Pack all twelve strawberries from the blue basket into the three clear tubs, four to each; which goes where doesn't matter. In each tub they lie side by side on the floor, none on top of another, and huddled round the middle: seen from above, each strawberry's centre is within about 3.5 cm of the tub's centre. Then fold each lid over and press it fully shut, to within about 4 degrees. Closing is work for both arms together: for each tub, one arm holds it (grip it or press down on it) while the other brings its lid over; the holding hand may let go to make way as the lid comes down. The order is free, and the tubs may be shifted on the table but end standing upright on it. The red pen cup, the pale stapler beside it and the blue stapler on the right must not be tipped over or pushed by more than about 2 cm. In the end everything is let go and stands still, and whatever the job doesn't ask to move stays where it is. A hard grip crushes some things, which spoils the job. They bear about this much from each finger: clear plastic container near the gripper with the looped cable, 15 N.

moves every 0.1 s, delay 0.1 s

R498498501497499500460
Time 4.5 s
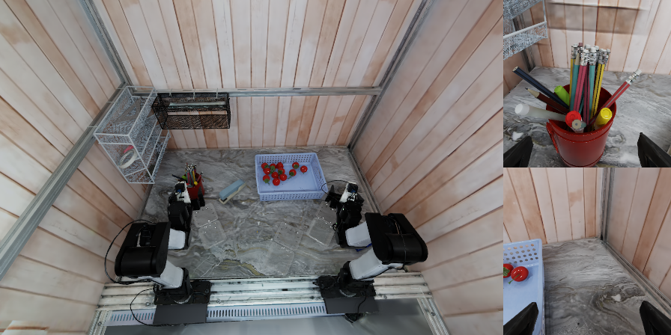C552 R603695375529513595596500471094 L430695374489518598599496511095

R497495503495498500460
R493490507488495501478
R489489511481492501500
R483497514469489501500
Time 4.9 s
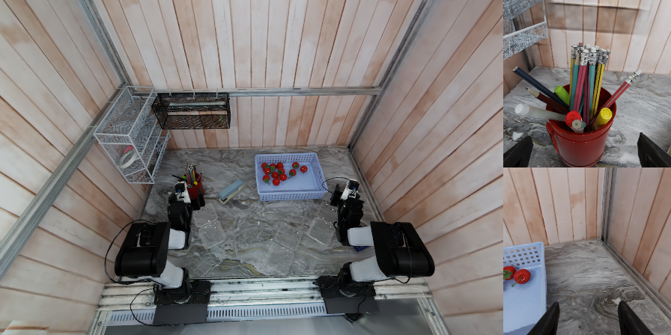C552 R602689376527514595596500472055 L430695374489518598599496511095

R479513513458486501500
R476532511449484501500
R473543506446482501500
R466551506445481501500
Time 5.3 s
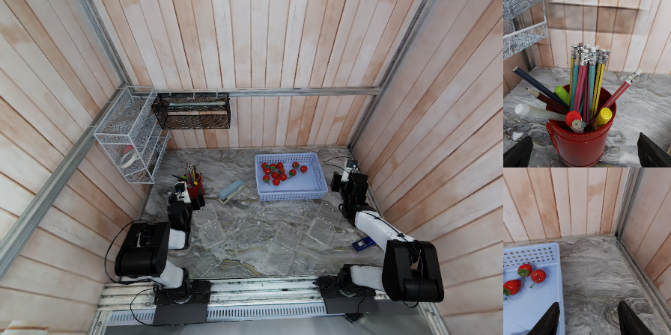C552 R599680385518533593598496483055 L430695374489518598599496511095

R461552507445481501500
R450552515450482501500
R444549521455484501500
R442549523462487500500
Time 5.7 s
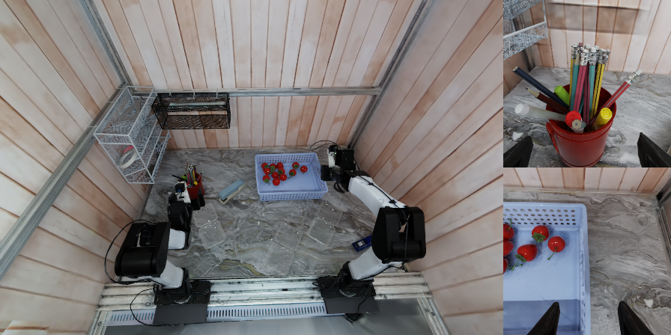C552 R588688396504571570600492503055 L430695374489518598599496511095

R444546523467489500500
R453539519472492500500
R459533516476495500500
R469527509479497500500
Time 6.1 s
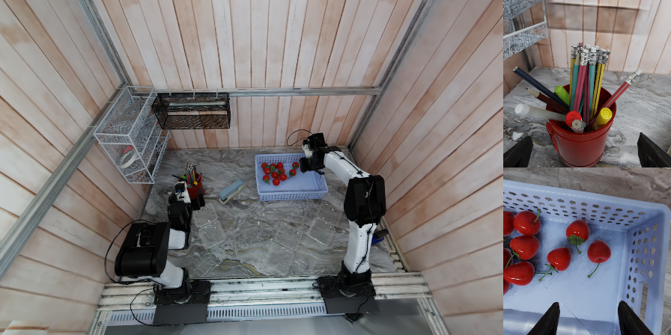C552 R568701411495588547598495519055 L430695374489518598599496511095

R474524503481498500500
R483521495483498499500
R488518490486499499500
R494516485488500499500
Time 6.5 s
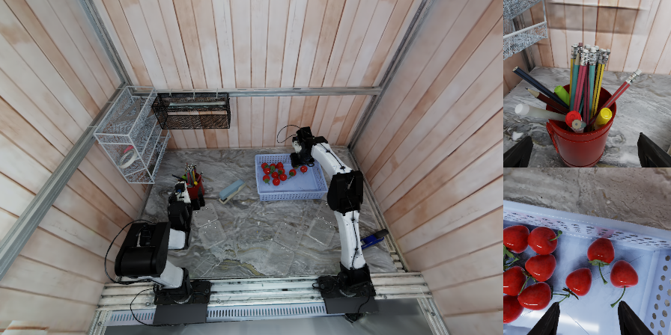C552 R559705420493593536597498524055 L430695374489518598599496511095

R497512485490500499500
R498511488492500499500
R498510490494500500500
R498511491494500500500
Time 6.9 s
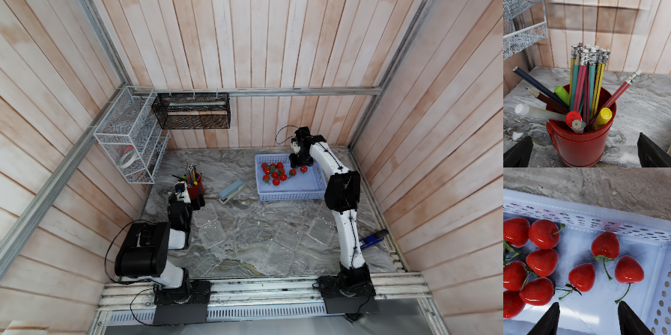C552 R558706418493595531597499525055 L430695374489518598599496511095

R498511491494500500500
R498511492495501499500
R498507494496501499500
R498502497
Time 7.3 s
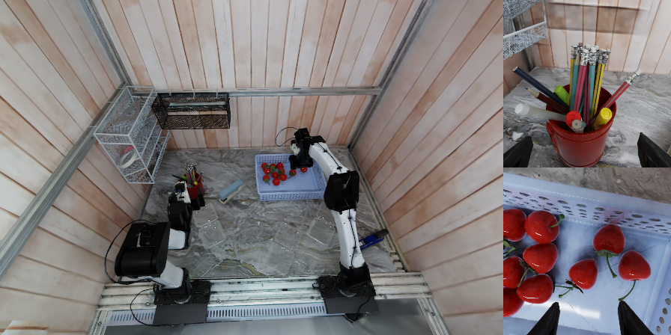C552 R558709416494596527597499524055 L430695374489518598599496511095

R500498500
R501497502
R501498502
R501499501
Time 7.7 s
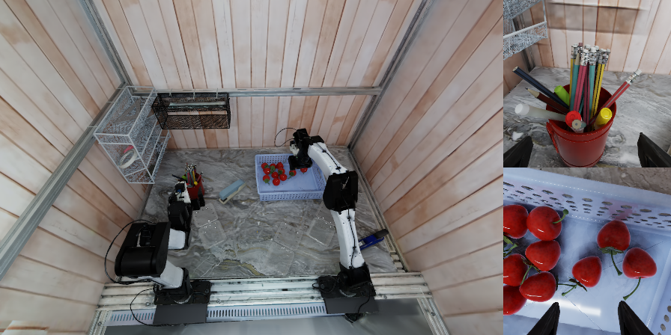C552 R557709415494597525597500524055 L430695374489518598599496511095

R501501500
R501502500
R500506502
R500511503501500500500
R499521506
R498529509502499501500
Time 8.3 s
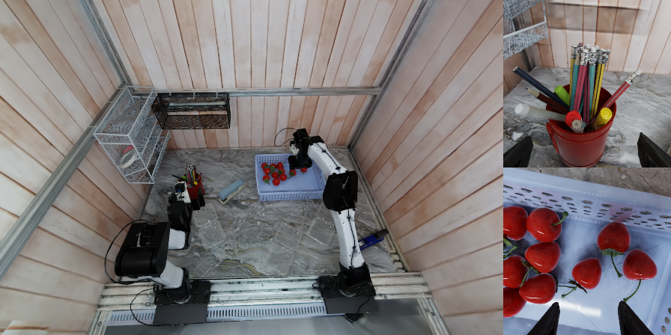C552 R557710416494596526597500524055 L430695374489518598599496511095

R497532511
R496532512
R497525510
R498517508503500501500
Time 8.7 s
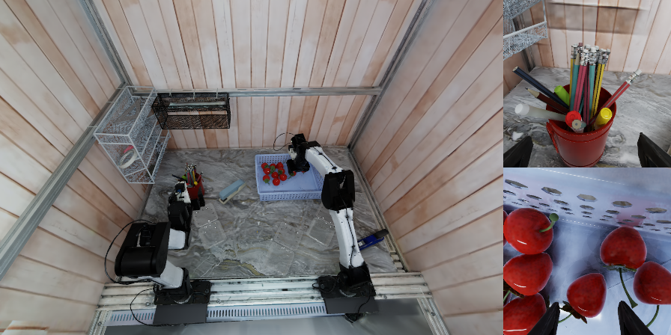C552 R556720418494596526597500524055 L430695374489518598599496511095

R499508505503500501500
R499503504
R499499504
R499498503
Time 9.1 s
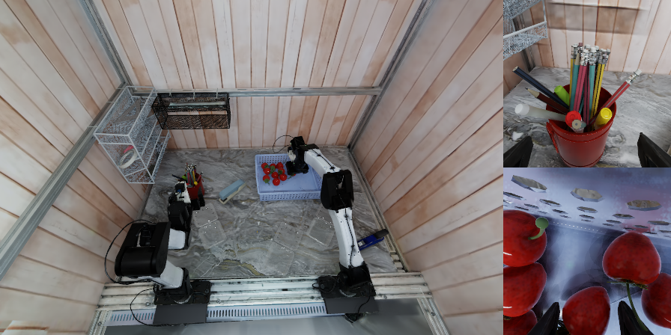C552 R556723419494596527597500524055 L430695374489518598599496511095

R500499502501500500495
R500498501501500500495
R500499501501499500493
R500499501501499500493
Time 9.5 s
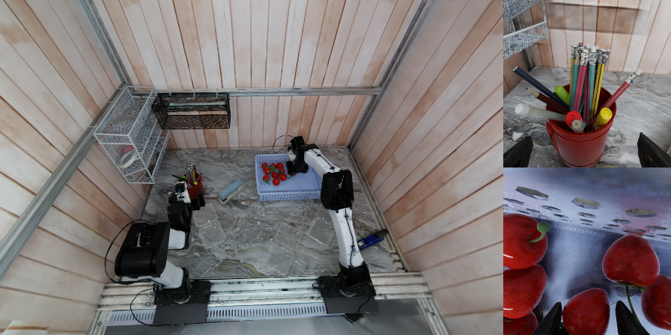C552 R556723419494596528597500524050 L430695374489518598599496511095

R500499500501500500493
R500498500500500500493
R500497500500500500493
R500496500501500500493
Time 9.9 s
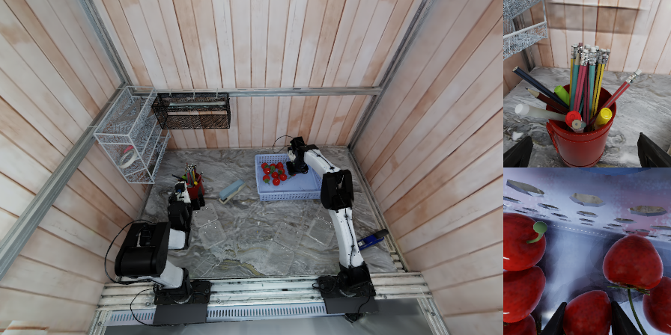C552 R556724420494596528597500524040 L430695374489518598599496511095

R500496500501500500493
R500496500501500500493
R500495500501500500493
R500495500501499500495
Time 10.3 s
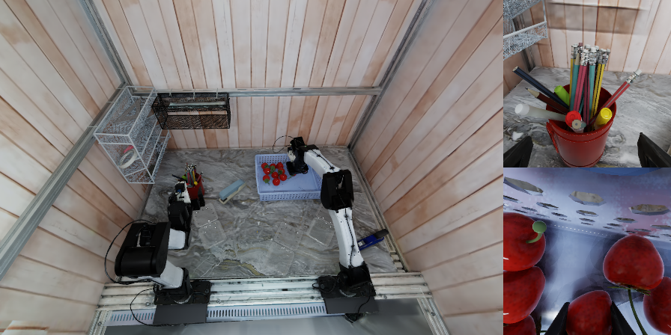C552 R556724419494596528597500524035 L430695374489518598599496511095

R499495500501499500495
R500489500501500500507
R500483499
R500466497
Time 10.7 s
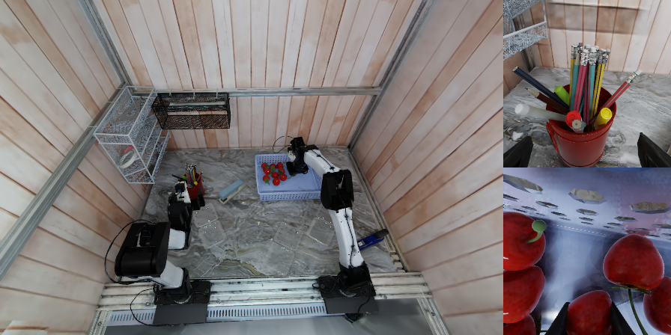C552 R556724419494596528597500524034 L430695374489518598599496511095

R500449496
R503431486501502501500
R507421473501506501500
R514431448499513501500
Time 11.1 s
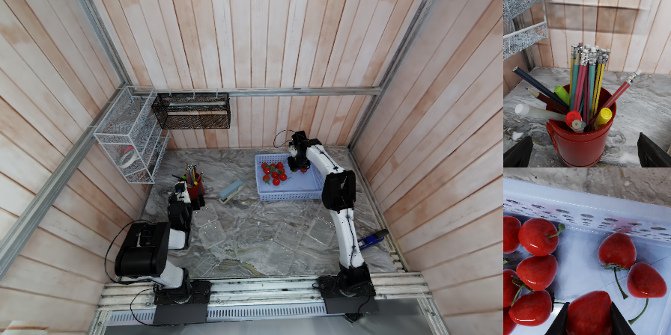C552 R556711418493595529597500524034 L430695374489518598599496511095

R520448432498520500500
R524468421497525499500
R524477425499527499500
R524489429501529499500
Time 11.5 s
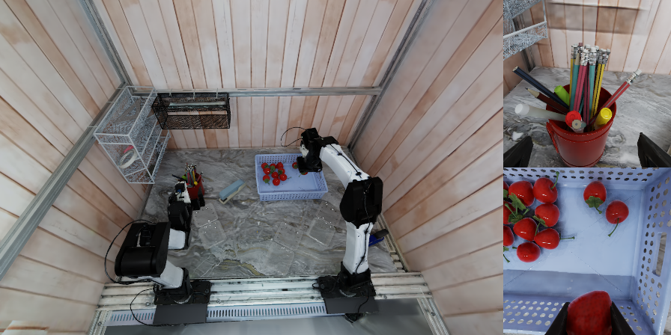C552 R562693398496596528599501510034 L430695374489518598599496511095

R525497430502530499500
R525512432502531499500
R524523434503531499500
R523531440503529499500
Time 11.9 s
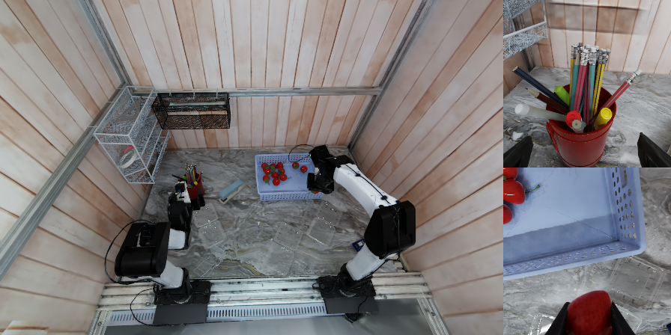C552 R570692368504597526598501481034 L430695374489518598599496511095

R522534444503528499500
R520529454504525499500
R517526460504523498500
R514520470504519498500
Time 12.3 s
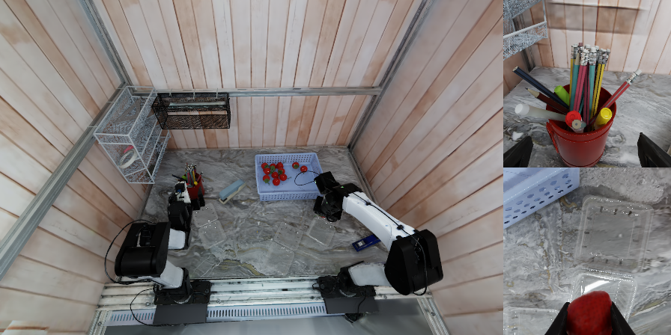C552 R577703346510597523591500458034 L430695374489518598599496511095

R513517476503517498500
R511511485502513498500
R509508490501510497500
R506504496501506497500
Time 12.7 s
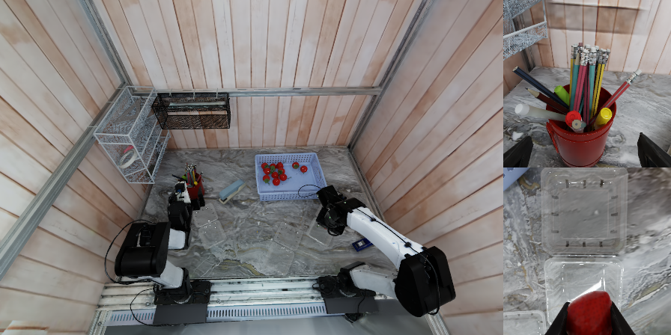C552 R580708338513596523584502446034 L430695374489518598599496511095

R505503499500504497500
R505501500500503497500
R505501501500502497500
R505501500500502496500
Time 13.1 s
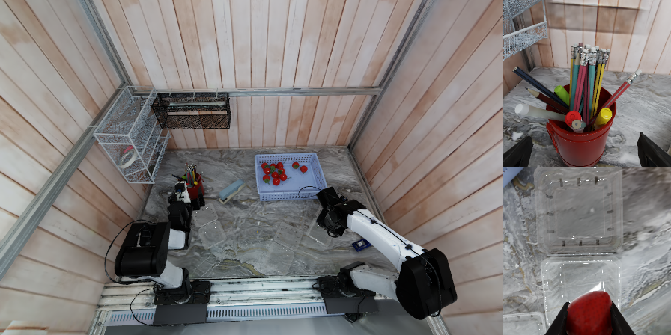C552 R580709337513596524582503443034 L430695374489518598599496511095

R505501500500502496500
R504502500499501497500
R503502499
R502502499
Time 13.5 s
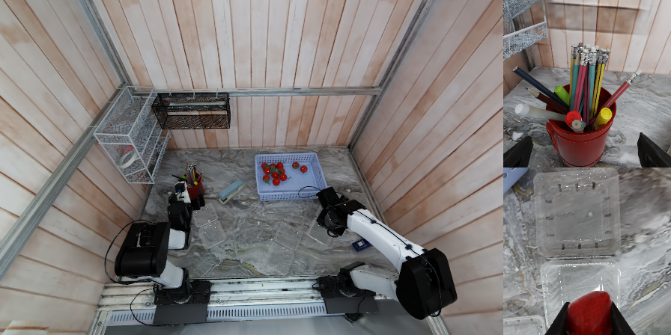C552 R581708337515596525581502442034 L430695374489518598599496511095

R501502499
hold
hold
hold
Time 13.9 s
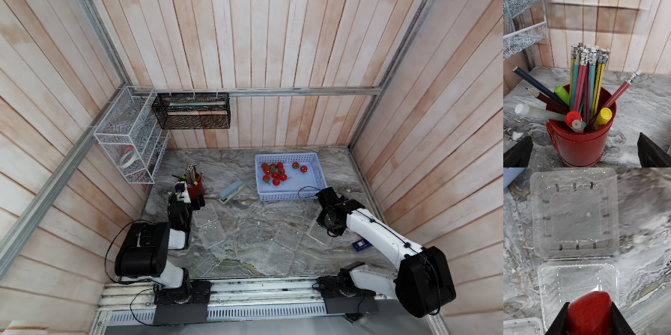C552 R581709337516596524581501442034 L430695374489518598599496511095

hold
R500507499
R500514500
R500526500
R499533502
R498528505503499501500
R497519508505499502500
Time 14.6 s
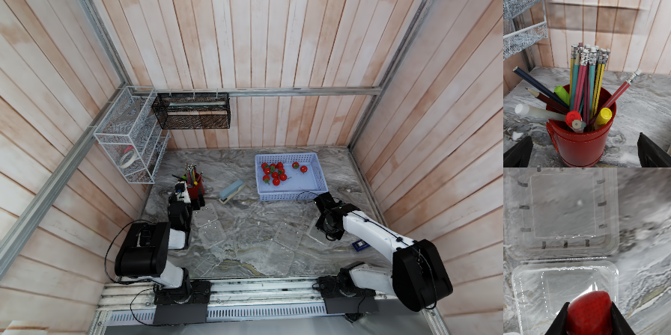C552 R582718335518596520581497442034 L430695374489518598599496511095

R496507511506500503500
R497502510505500502500
R497500508503499502500
R498500505
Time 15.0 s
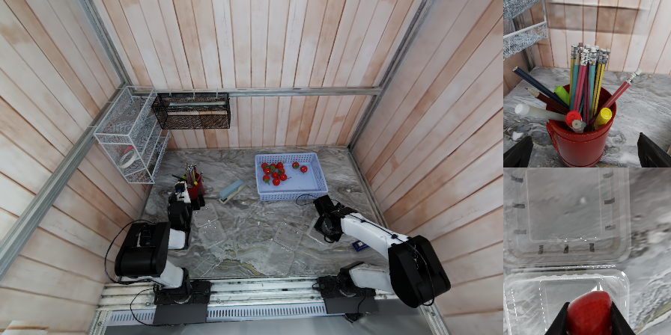C552 R582721336517596523581500442034 L430695374489518598599496511095

R499500503501499501514
R498500502501499501509
R499500502
hold
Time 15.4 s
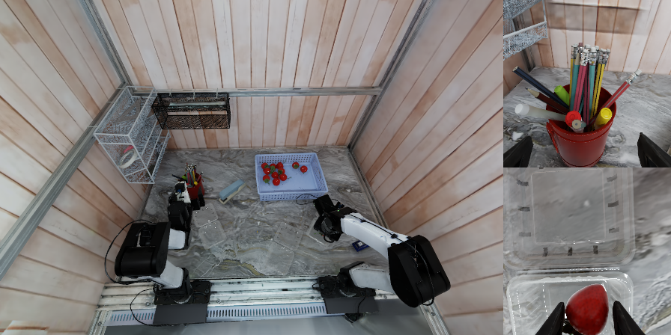C552 R581721337516596524581501442044 L430695374489518598599496511095

hold
hold
hold
R499494499
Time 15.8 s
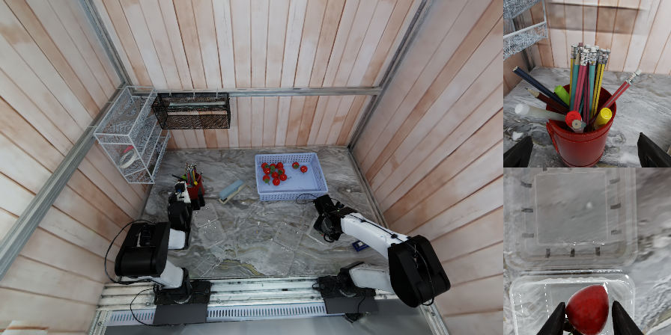C552 R581721337516596525582501443044 L430695374489518598599496511095

R499488499
R498470501
R496452505
R482447526501495502510
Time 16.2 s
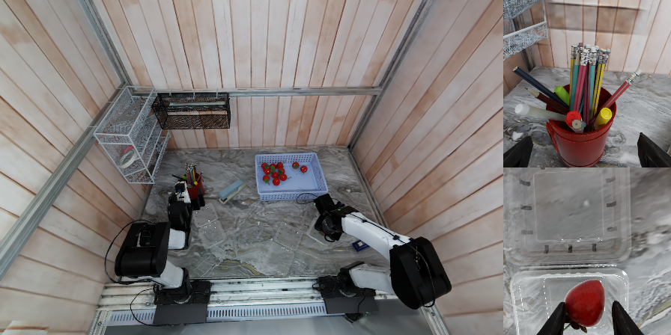C552 R581717337516596524582501443044 L430695374489518598599496511095

R470453539498490502510
R459467550495486502506
R452476555495483503500
R449479558496482503500
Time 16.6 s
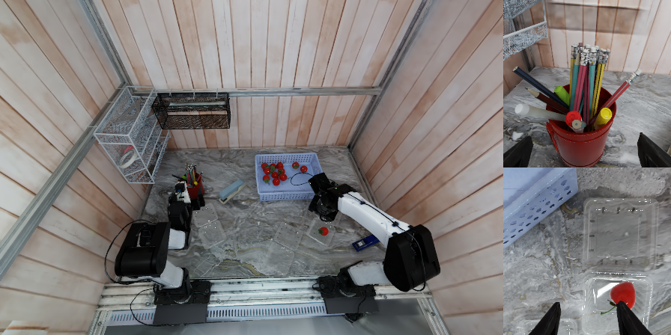C552 R572703353511596526586504449053 L430695374489518598599496511095

R448479560496481504500
R447486561496480504500
R447494560496480504500
R449509555495480504500
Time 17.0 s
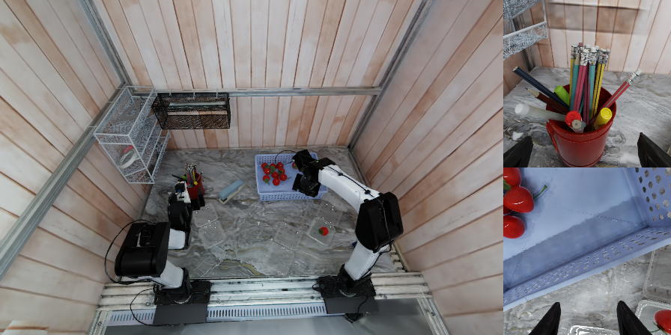C552 R557698372504597526593506463053 L430695374489518598599496511095

R451519552495480503500
R457525543495482503500
R461527536496484503500
R468522526496486503500
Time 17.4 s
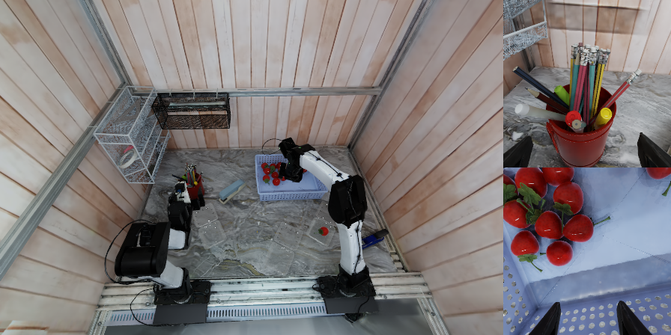C552 R542704394496597522598509481053 L430695374489518598599496511095

R472518521497488502500
R478511513498491502500
R483508507498493501500
R488504500498495501500
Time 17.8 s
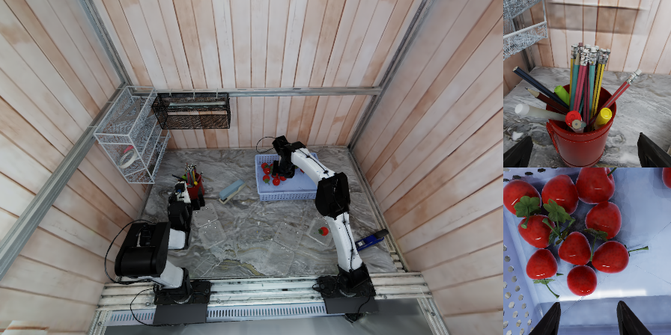C552 R535710403492598520599511490053 L430695374489518598599496511095

R490502498498496500500
R492502496498497500500
R492502497
R492502497
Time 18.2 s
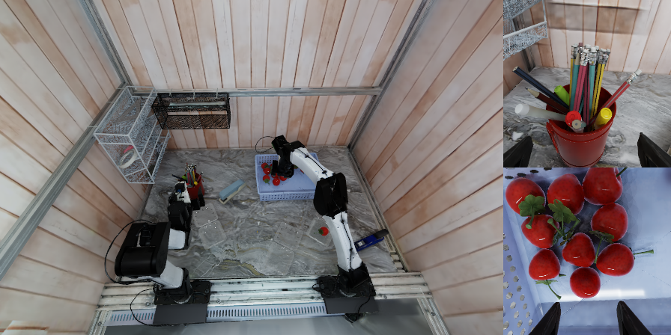C552 R534710403491598519599511492053 L430695374489518598599496511095

R492502497
R493502498
R495501498
hold
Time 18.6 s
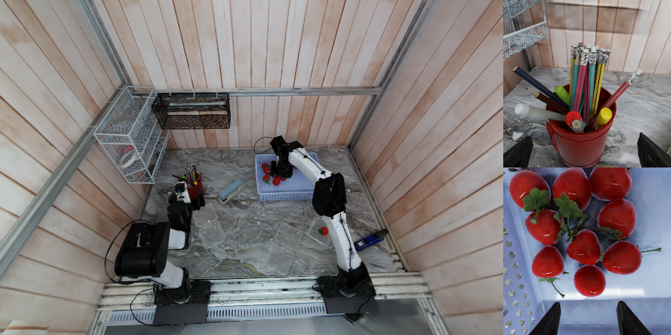C552 R532711402491598518599511494053 L430695374489518598599496511095

hold
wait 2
R500507502
R500515502
R500527503
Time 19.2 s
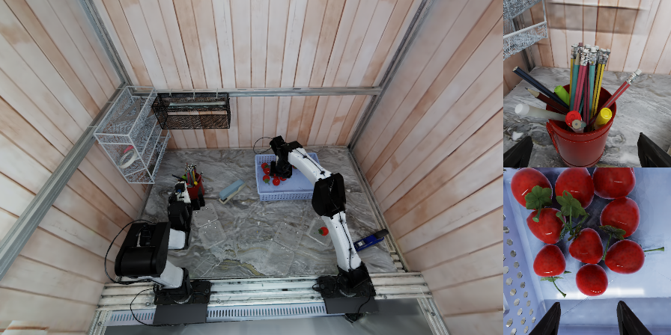C552 R532711402491598518599511494053 L430695374489518598599496511095

R500537502
R499534503
R499527505
R498514506
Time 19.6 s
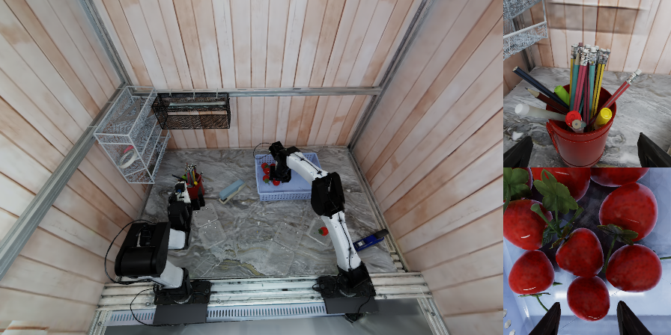C552 R532720402492598516599509494053 L430695374489518598599496511095

R499506504
R500504502
R501504500
R501505499499501500495
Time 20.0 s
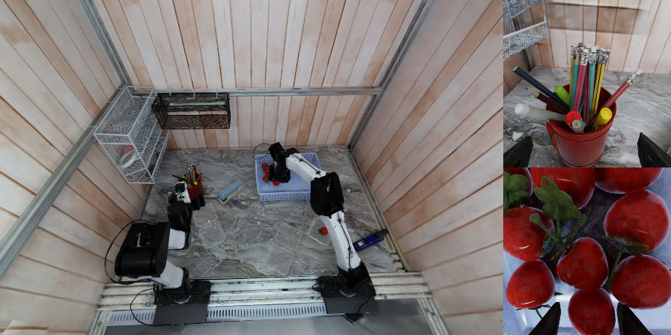C552 R531722403491598518599511494053 L430695374489518598599496511095

R502505499499501500495
R502504499499501500493
R502504499499501500493
R501502499499501500493
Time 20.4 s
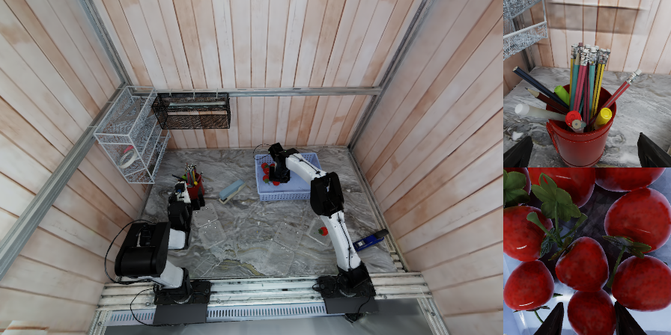C552 R531722403491598517599511494045 L430695374489518598599496511095

R501501500500501500493
R501501500500501500493
R501500500500501500493
R501499500500500500493
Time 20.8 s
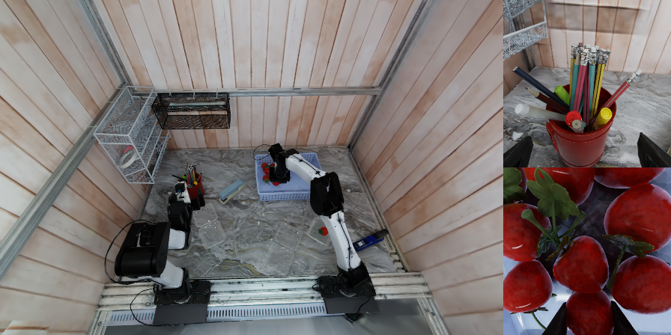C552 R531723403491598517599510494037 L430695374489518598599496511095

R500499500500500500493
R500499500500500500493
R500499500500500500495
R500499500500500500495
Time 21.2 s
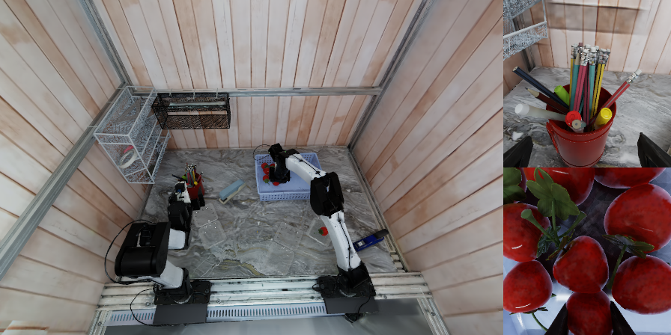C552 R531723403491598517599510494035 L430695374489518598599496511095

R500493500500500500507
R500487499
R501469499
R501451498
